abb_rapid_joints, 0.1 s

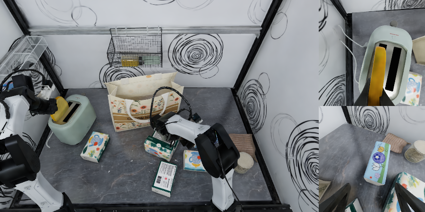R joints 36 111 78 -70 54 105, 334 -225 125, 38 -73 -57, -89 -47 0, 84. L joints 21 102 96 -57 12 21, 419 429 211, 50 -3 -86, -5 -100 1, 13. Camera -127 -51 879, 64 -1 -77, -1 -100 1
T_ROB_R: MoveAbsJ [36.1,111.0,78.2,-69.8,54.0,105.0], vmax, fine, tool0;
T_ROB_R: g_MoveTo 84.1;
T_ROB_L: MoveAbsJ [20.5,102.2,96.2,-56.6,12.1,20.7], vmax, fine, tool0;
T_ROB_L: g_MoveTo 13.2;

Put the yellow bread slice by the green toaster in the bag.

T_ROB_R: g_MoveTo 84.0;
T_ROB_L: MoveAbsJ [20.6,102.0,96.7,-56.6,11.8,19.8], vmax, fine, tool0;
T_ROB_L: g_MoveTo 5.0;
